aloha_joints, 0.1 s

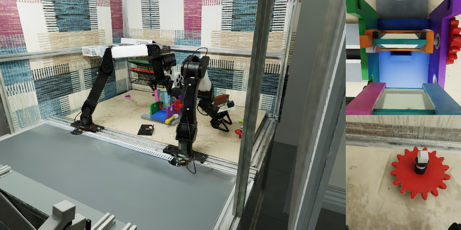R joints 5 99 51 -37 53 88, 294 -415 48, 10 -79 -61, -99 -10 -2, 93. L joints -56 118 123 -85 -13 -53, 273 -25 187, 26 -1 -96, -3 -100 0, 87. Camera -864 -705 576, 82 44 -37, 47 -88 0
[-0.982, 2.062, 2.149, -1.485, -0.231, -0.928, 0.93, 0.089, 1.731, 0.893, -0.649, 0.920, 1.529, 0.99]

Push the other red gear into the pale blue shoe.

[-0.982, 2.062, 2.149, -1.485, -0.231, -0.928, 0.79, 0.069, 1.772, 0.872, -0.647, 1.013, 1.567, 1.00]
